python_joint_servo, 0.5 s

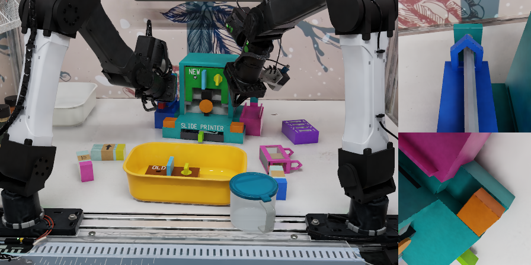R joints 31 100 76 -38 2 96, 371 -91 115, 42 21 -88, -81 -35 -47, 0. L joints -29 112 61 25 -15 -7, 490 97 104, 89 -17 -42, -19 -98 -1, 34. Camera -704 -27 467, 93 2 -37, 3 -100 0
right.servo_j([0.542, 1.744, 1.326, -0.657, 0.038, 1.681])
right.gripper.move(0.000)
left.servo_j([-0.498, 1.956, 1.070, 0.431, -0.270, -0.120])
left.gripper.move(0.034)

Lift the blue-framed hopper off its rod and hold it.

left.servo_j([-0.516, 1.909, 0.973, 0.531, -0.297, -0.129])
left.gripper.move(0.020)
